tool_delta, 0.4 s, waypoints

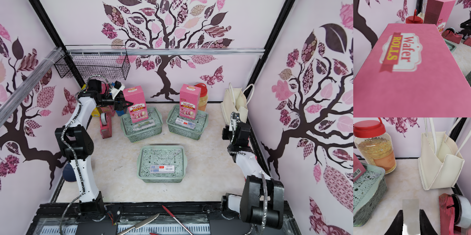R 292 711 520, 3 43 90, 100 -2 -3, 22. L -271 633 647, 85 37 36, 41 -5 -91, 61. Camera 891, 0 77 64, 100 0 0

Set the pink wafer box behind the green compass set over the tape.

R502452512505494496478 L548503478507501500460
